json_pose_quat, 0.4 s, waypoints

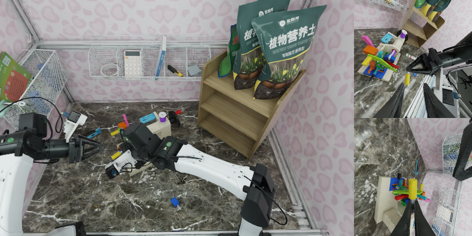R 252 131 258, 41 66 -63, 47 44 77, 7. L 229 199 323, 33 -83 -44, -65 -54 54, 35. Camera -122 -55 879, 64 0 -77, -1 -100 -1
{"right": {"position": [0.252, 0.131, 0.258], "rotation": [0.083, 0.320, 0.844, 0.423], "gripper": 0.007}, "left": {"position": [0.229, 0.199, 0.323], "rotation": [0.420, 0.816, -0.230, 0.323], "gripper": 0.035}}

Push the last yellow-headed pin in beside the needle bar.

{"right": {"position": [0.263, 0.127, 0.303], "rotation": [0.102, 0.323, 0.808, 0.482], "gripper": 0.000}, "left": {"rotation": [0.420, 0.816, -0.230, 0.322], "gripper": 0.034}}
